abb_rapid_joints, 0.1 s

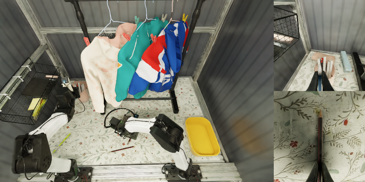R joints 59 115 76 -50 20 84, 230 -23 18, 29 -16 -94, -42 -91 3, 8. L joints 2 82 48 22 -15 1, 453 366 245, 93 30 -20, 28 -96 -8, 5. Camera -125 -58 889, 64 0 -77, -2 -100 -1
T_ROB_R: MoveAbsJ [58.8,115.1,75.7,-50.4,19.9,83.7], vmax, fine, tool0;
T_ROB_R: g_MoveTo 8.3;
T_ROB_L: MoveAbsJ [1.7,82.1,48.4,21.7,-15.0,1.3], vmax, fine, tool0;
T_ROB_L: g_MoveTo 5.3;

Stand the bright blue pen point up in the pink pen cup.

T_ROB_R: MoveAbsJ [59.0,115.5,75.6,-48.7,20.3,84.5], vmax, fine, tool0;
T_ROB_R: g_MoveTo 0.0;
T_ROB_L: MoveAbsJ [1.7,82.3,48.4,21.2,-15.1,1.2], vmax, fine, tool0;
T_ROB_L: g_MoveTo 0.0;
